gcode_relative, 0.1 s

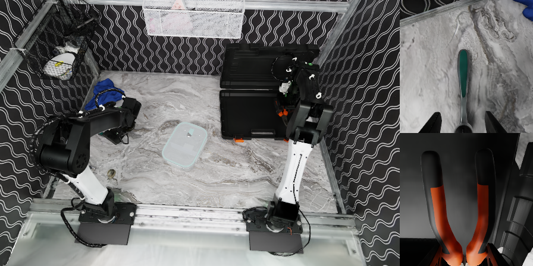R 470 -393 69, 1 1 -100, 5 -100 -1, 47. L 314 355 61, 22 60 -77, 93 -37 -2, 47. Camera -159 -36 855, 53 2 -85, 5 -100 1

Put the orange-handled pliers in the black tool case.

T1 G91 G1 X-0.4 Y0.1 Z-10.5 A0.0 B0.0 C0.0 S3.0
T2 G91 G1 X1.1 Y4.6 Z-8.2 A0.0 B0.0 C0.0 S46.5
